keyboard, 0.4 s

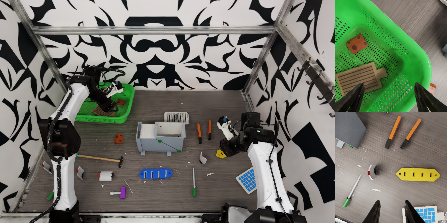R 248 709 371, -18 91 38, 90 0 43, 32. L -276 750 624, 32 91 27, 62 1 -78, 71. Camera 884, 1 79 62, 100 -1 0

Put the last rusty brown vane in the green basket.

R> x1 L> a2 f1 s56 k1 e15 l1
